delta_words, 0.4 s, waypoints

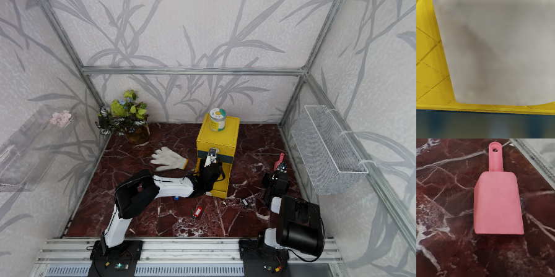R 356 835 435, 36 53 77, 91 -2 -41, 76. L 29 773 503, 16 33 93, 98 2 -17, 59. Camera 887, 1 77 64, 100 -1 0

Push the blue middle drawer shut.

R right 8 up 24 away 9 tipaway 6 cw 3 tipright 2 open 1 L right 13 up 2 away 3 cw 2 tipright 1 open 1
